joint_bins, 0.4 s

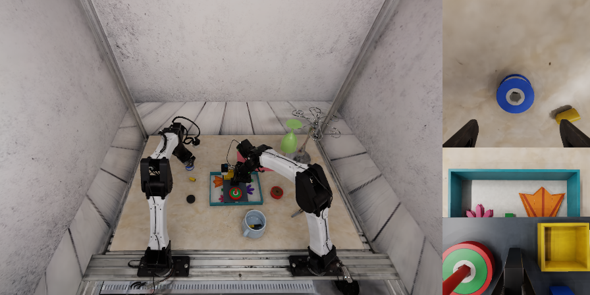R joints 34 121 98 -53 -22 -56, 354 2 87, 0 43 -90, 100 3 1, 14. L joints -2 133 119 -67 9 43, 488 263 75, 15 -15 -98, -71 -70 0, 78. Camera -144 76 886, 67 0 -74, 0 -100 0

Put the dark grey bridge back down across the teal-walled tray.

128 128 128 128 128 128 0 128 128 128 128 128 128 209
